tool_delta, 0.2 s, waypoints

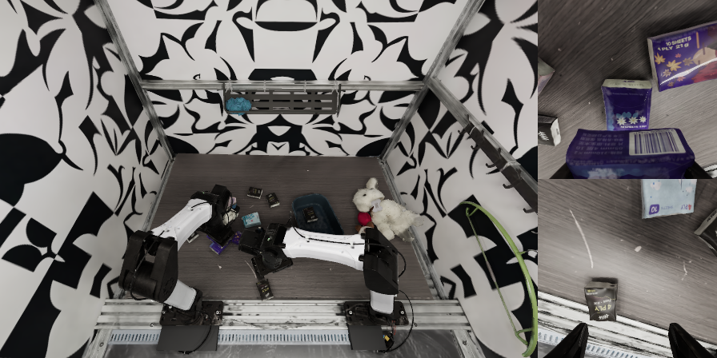R 20 795 246, -1 100 3, 92 0 39, 67. L -179 815 364, -3 100 0, 81 2 -58, 65. Camera 897, 1 78 62, 100 -1 0

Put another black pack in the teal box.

R470461517499495506501 L499504495497499502495
